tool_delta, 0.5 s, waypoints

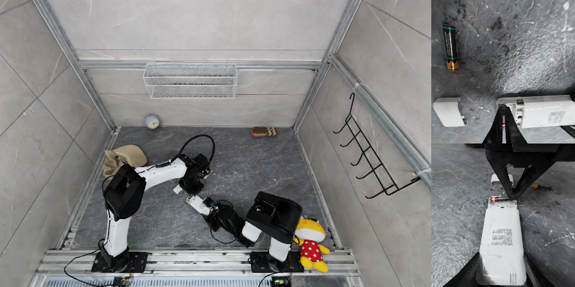R -33 878 328, -66 50 56, 64 -2 77, 53. L -103 859 411, 1 100 0, 77 -1 -64, 5. Camera 893, 1 77 64, 100 -1 0

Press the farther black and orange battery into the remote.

R491500501500497500488 L500500497500498500499
